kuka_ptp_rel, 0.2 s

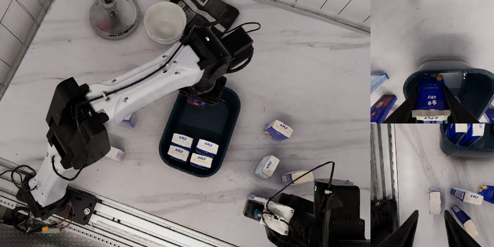R joints 18 59 43 -64 -18 -71, 155 -200 107, 7 34 -94, 100 0 8, 47. L joints -36 133 119 -76 -2 -35, 373 44 72, 4 2 -100, -2 -100 -2, 42. Camera 145 0 751, 20 7 -98, 34 -94 0

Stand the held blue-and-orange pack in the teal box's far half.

R: PTP_REL {A1 0.00, A2 0.00, A3 0.00, A4 0.00, A5 0.07, A6 0.00}
R: GRIP(46.6)
L: PTP_REL {A1 -0.20, A2 0.86, A3 0.40, A4 -0.10, A5 -0.21, A6 -0.20}
L: GRIP(36.0)
